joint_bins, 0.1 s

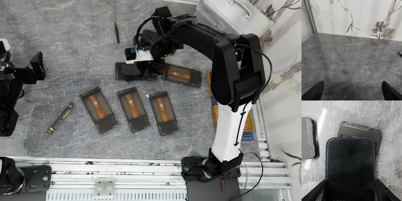R joints 19 125 91 -52 -26 -82, 372 -91 25, -10 42 -90, 97 23 -1, 74. L joints 1 93 12 68 4 -5, 366 294 98, 97 -7 -23, -5 -99 10, 94. Camera -8 10 707, 34 -17 -93, -6 -99 15

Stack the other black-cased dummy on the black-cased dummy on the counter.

128 124 133 121 129 133 89 128 128 128 128 128 128 255
